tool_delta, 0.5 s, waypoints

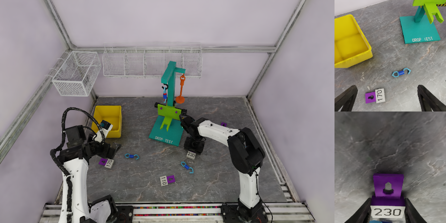R 148 857 402, -2 100 -8, 94 -1 -35, 46. L -263 679 366, 30 72 63, 91 -1 -42, 93. Camera 877, 1 77 63, 100 -1 0

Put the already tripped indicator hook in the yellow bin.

R512519458498499499522 L612557492514542491449
